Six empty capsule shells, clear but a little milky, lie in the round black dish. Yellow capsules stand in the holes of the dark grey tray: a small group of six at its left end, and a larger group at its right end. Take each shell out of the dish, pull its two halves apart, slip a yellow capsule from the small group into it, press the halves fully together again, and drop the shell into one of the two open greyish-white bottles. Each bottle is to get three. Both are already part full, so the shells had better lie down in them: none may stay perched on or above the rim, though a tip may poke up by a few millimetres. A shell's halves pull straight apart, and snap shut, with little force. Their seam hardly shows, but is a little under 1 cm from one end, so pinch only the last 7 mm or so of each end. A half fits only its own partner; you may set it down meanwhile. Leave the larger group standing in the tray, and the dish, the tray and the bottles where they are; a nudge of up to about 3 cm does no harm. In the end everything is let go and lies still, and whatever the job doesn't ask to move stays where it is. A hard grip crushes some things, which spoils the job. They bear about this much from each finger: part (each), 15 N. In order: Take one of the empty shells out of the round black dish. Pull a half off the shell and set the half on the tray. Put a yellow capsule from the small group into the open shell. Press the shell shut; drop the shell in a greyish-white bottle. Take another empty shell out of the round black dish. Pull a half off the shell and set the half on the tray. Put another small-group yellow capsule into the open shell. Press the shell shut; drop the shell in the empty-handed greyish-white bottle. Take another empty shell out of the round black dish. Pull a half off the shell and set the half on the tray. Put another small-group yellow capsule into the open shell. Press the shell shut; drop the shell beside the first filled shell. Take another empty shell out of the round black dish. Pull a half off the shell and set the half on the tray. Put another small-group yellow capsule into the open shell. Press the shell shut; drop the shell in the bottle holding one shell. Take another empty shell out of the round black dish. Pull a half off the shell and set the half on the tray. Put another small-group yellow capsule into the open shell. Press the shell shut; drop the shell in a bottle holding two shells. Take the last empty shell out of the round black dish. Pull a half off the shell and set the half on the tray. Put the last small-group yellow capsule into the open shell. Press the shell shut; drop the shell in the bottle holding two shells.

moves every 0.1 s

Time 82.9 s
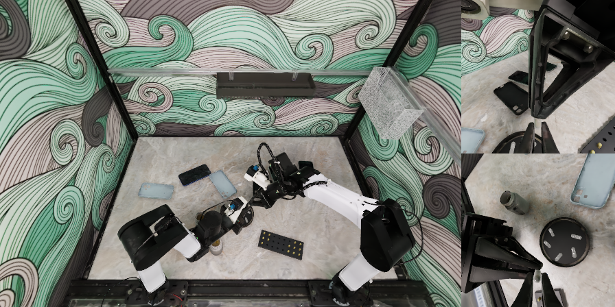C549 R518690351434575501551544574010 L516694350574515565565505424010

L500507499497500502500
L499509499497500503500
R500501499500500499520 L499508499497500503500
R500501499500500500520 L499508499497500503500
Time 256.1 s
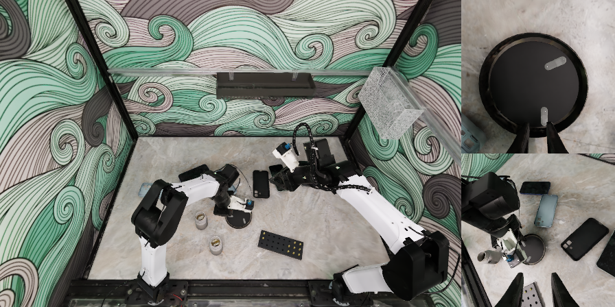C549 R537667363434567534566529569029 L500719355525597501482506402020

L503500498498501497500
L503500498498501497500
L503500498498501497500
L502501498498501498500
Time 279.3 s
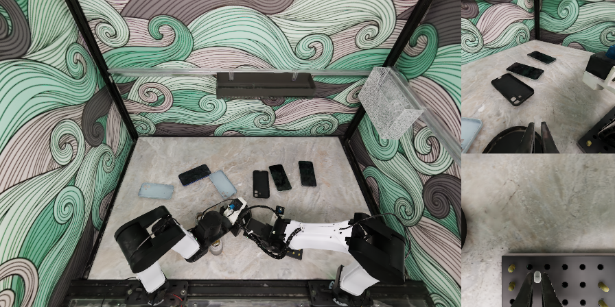C549 R539720331512589543595502469010 L515697349574521564565502424009

R502502498
R502502498
R502502498
R501502497
R501502498
R501502498
R502502498
R501502498
R501502498
R501502497498499500506
R501502497498499500506
R500501498
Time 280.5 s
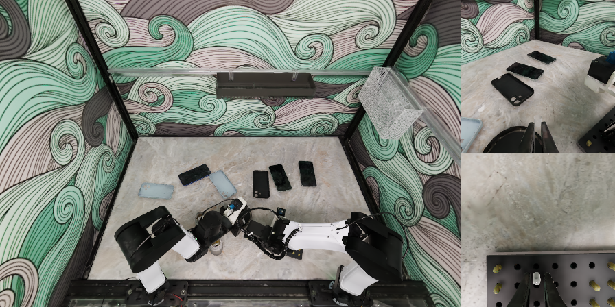C549 R541721330516590540595497468015 L515697349574521564565502424009

R492495504502500504500
R491494504502499504500
R491495504502499504500
R490490505503500506500
R489486505503500507500
R488482505504500508500
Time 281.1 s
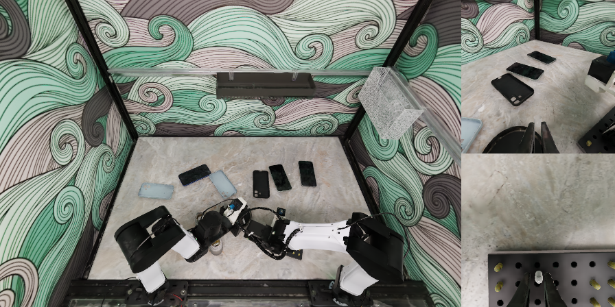C549 R541721330516590540595498469015 L515697349574521564565502424009

R488479507505500509500
R479481506504500507500
R473483505503500505500
R469486504503500503500
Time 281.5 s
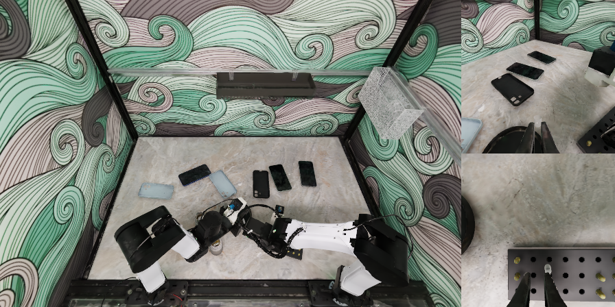C549 R536717331510590542595503469015 L515697349574521564565502424009

R478492502
R487500502501502501500
R493504503
R492504504501502501500
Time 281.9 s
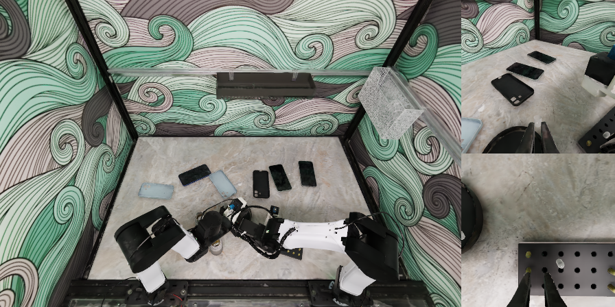C549 R534718330512591541595501469015 L515697349574521564565502424009

R491503504
R490503505502502502500
R490501506502502502500
R490502506502501502500
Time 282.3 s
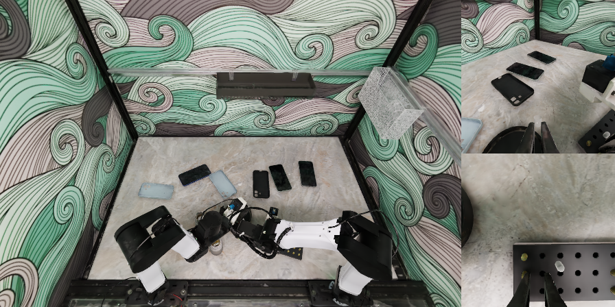C549 R534720329515591539595498469015 L515697349574521564565502424009

R490502506502501502500
R490501505503501502500
R490500505503501502500
R490498506503501503500 L501497500
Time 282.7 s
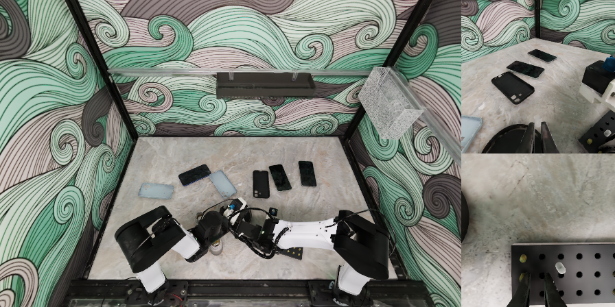C549 R534721329516591539595497469015 L515698350573523564565502424009

R490498506503501503500 L501497500
R490498506503501503500 L501497500
R490498506503501503500 L501497500
R491498505503501503500 L501497500
R492498505503500503500 L502497499
R493498505503500503500 L502497498
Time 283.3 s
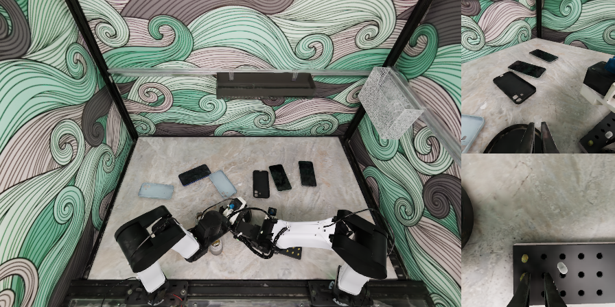C549 R533722330515591540595498468015 L515697350573522565566502425009

R495498504502500502500 L502497498
R499498502 L501498499
R502498500
R503498500
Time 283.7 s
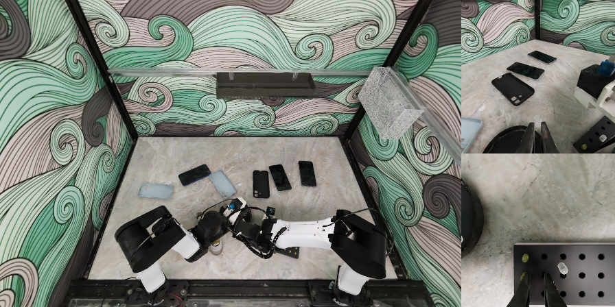C549 R531721331513590541595501468015 L515697350574522564565502424009

R504499500
R503499500
R503499500
R503499500
R503499499
R502499499
hold
R502497499 L496500504499498500500
R503494499 L491500508499496500500
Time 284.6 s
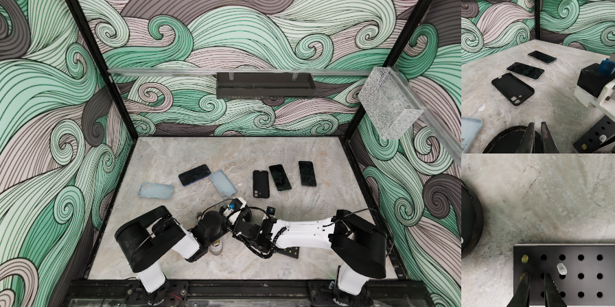C549 R531721331513590541595501468015 L515697350574522564565502424009

R503491499500500501500 L486500513499495500500
R503487499501500502500 L482500516499494500500
R500483499502500504500 L480500517500494500500
R499481500502500505500 L482500515500494500500
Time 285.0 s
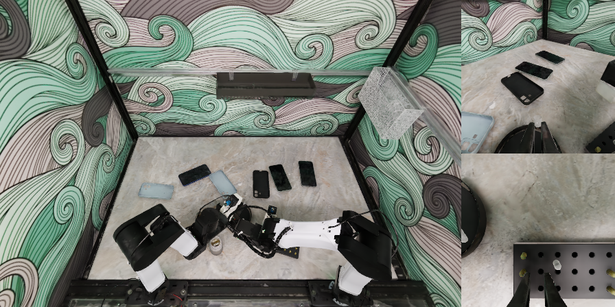C549 R532718331512590542595502468015 L511697354570521568569501428009

R499486500501500504500 L488500509500496500500
R495492502 L490500506499496500500
R492496503 L492501505499496500500
R490498503 L491501505499496501500
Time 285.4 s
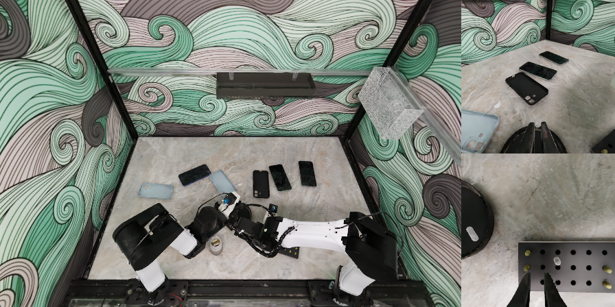C549 R531715331510590543595504468015 L510697355569521569570501429009

R490502503500500500500 L491501505499496501500
R492507502 L492501504499497501500
R494508502 L493501504499497501500
R496507501 L493502503499497501500
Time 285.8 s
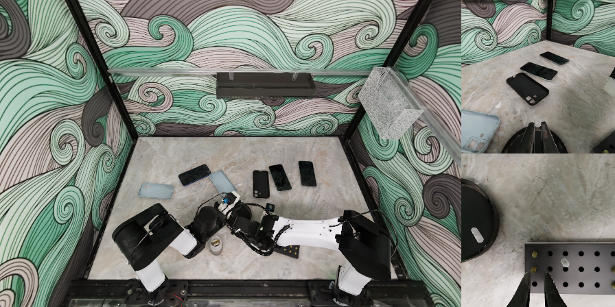C549 R529716332512590542595503468015 L509696356569521569571501429009

R496506501500501500500 L493502503499497501500
R496505501 L494503503
R496504501 L495504502
R496503501 L496505501
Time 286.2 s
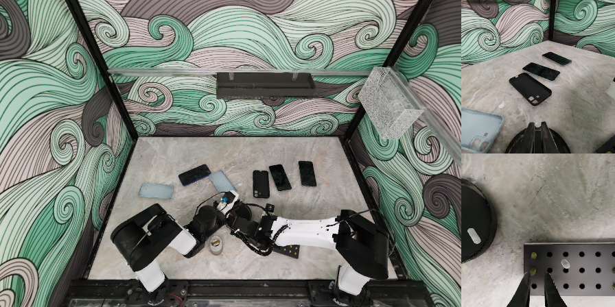C549 R529717332513590542594502467015 L508696357568521570572501431009

R496502501 L497504499
R496502501 L498502499
R496502501 L499502499
R497501500
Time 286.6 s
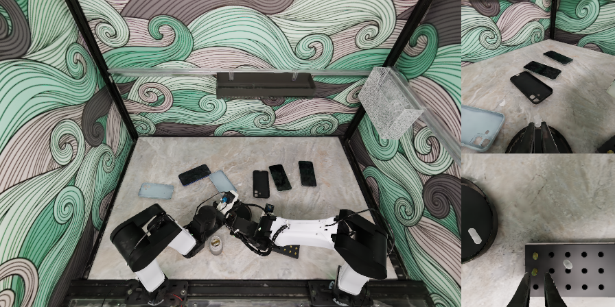C549 R529717332512590542594502467015 L508697357567522571572501431009

R498501500
hold
hold
hold
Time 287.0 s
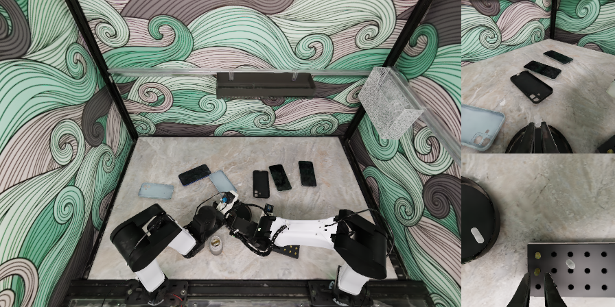C549 R528718332512590542594503467015 L508697357567522571573501431009

hold
R500503500
R499506500499500499500
R499506500
R499506500499500498500
R499505500
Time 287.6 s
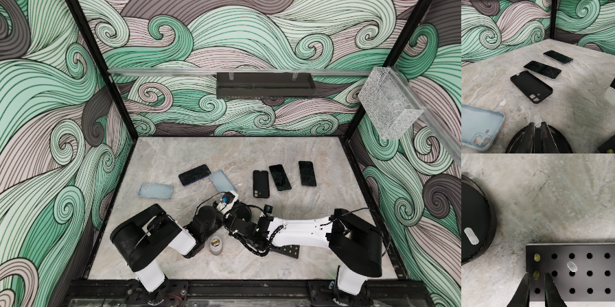C549 R528720332513590542594501467015 L508697357567522571573501431009

R500505500
R501505500499500499500
R501503499
R502503499
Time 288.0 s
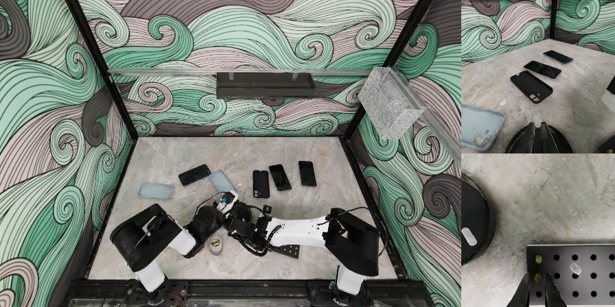C549 R528721332514590541594501467015 L508697357567522571573501431009

hold
hold
hold
R501501499500500499491
R501501499500500499491
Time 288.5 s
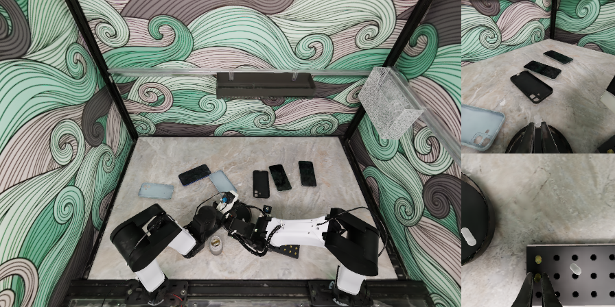C549 R528721332514590541594501467009 L508697357567522571573501431009

hold
hold
hold
hold
R501497499
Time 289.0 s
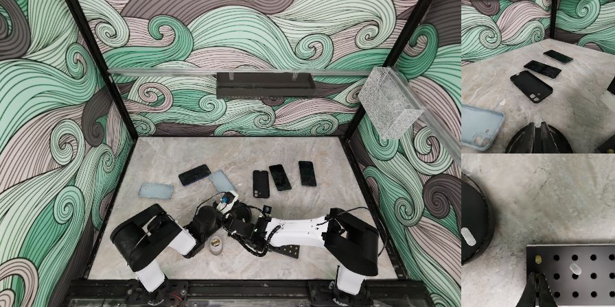C549 R528721332514590542594500467004 L508697357567522571573501431009

R501495499500500501500
R501492500
R501489500
R500485500501500503500
R499481500501500504500
R496472500503492506500
R494465500504484508500
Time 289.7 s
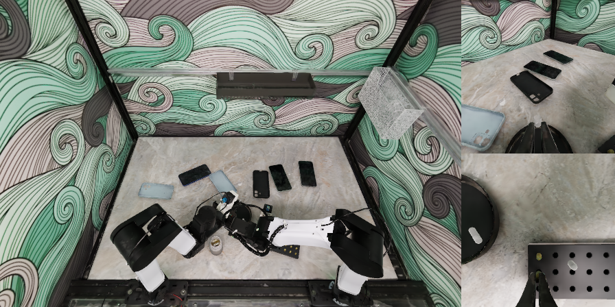C549 R528717332511590543595503469004 L508697357567522571573501431009

R492461500504476508500
R492464499504472508500
R490468502503470507500
R489471503502469507500
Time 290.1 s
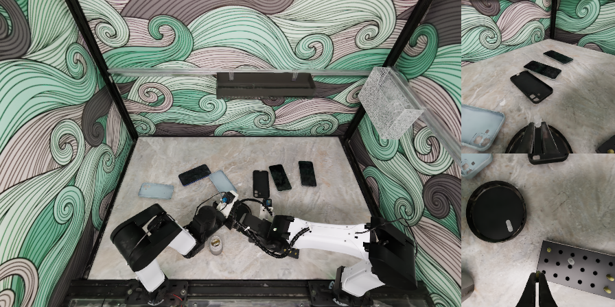C549 R526707332496588548599510490004 L508697357567522571573501431009

R487472510501469508500
R485473513501469509500
R483475516501468510500
R481475517501466511500
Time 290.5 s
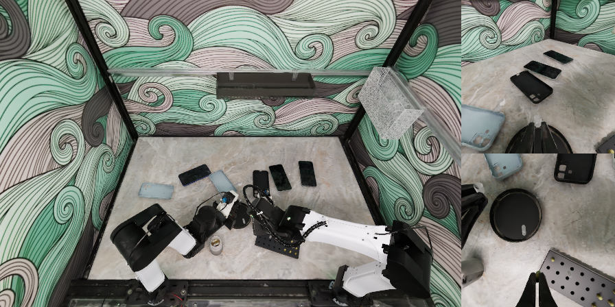C549 R526700338480588543598515516004 L508697357567522571573501431009

R478473519501465513500
R475470521501464514500
R471466523502464516500
R470467524502463516500
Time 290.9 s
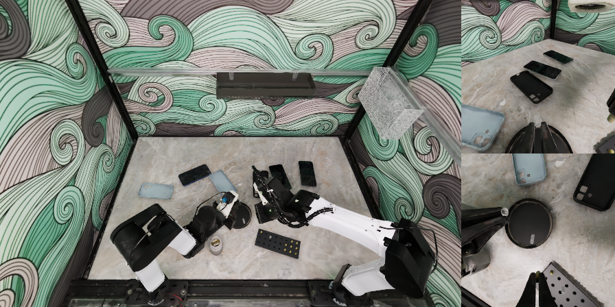C549 R524695346463587533589522540004 L508697357567522571573501431009

R471473523501463516500
R473475521500463515500
R475475519499463515500
R476476516499465514500
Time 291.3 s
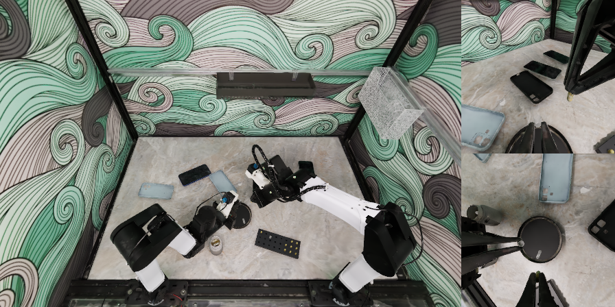C549 R519691357449584519573531561004 L508697357567522571573501431009

R481479507500472513500
R481485501499474512500
R482488498498475511500
R481489502498477511500
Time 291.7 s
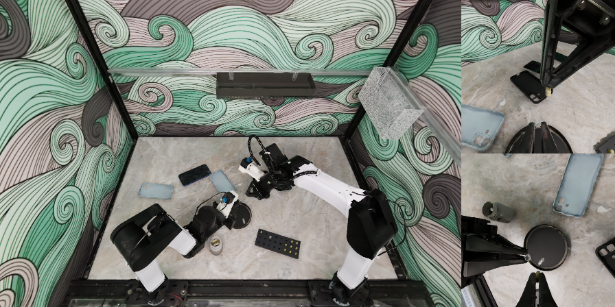C549 R515690361442582505557536574004 L508697357567522571573501431009

R486490500498482510500
R489491494499487510500
R489491492500491509500
R489492493500493509500
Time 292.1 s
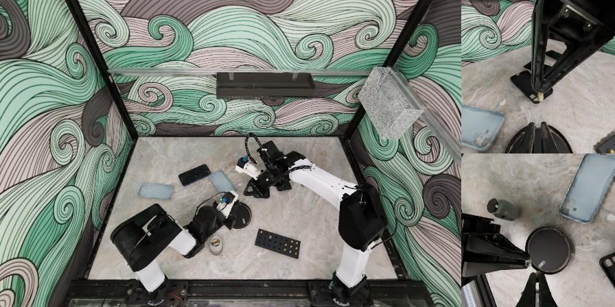C549 R513691361441581498550538578004 L508697357567522571573501431009

R488495493500494508500
R488496494500495508500
R488498494500495508500
R489498494500495508500
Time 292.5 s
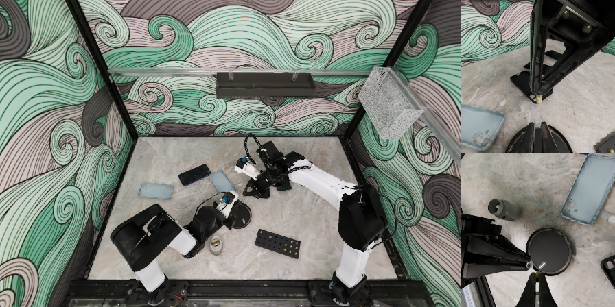C549 R513691361440580498549538579004 L508697357567522571573501431009

R490497494499496508500
R491496495499496508500
R491495495499496508500
R491495495499496507500
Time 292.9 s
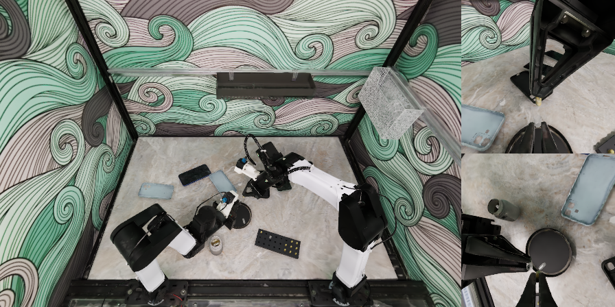C549 R512691361440580498548538579004 L508697357567522571573501431009

R492495495499496507500
R493495495499496506500
R494495496499497505500
R496496497500498504500
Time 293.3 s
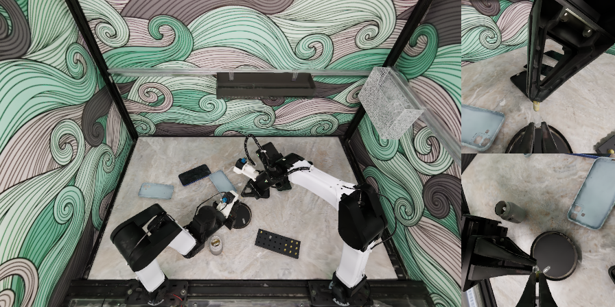C549 R511691360436577496545541579004 L508697357567522571573501431009

R498498498
hold
R500497500
R500497501
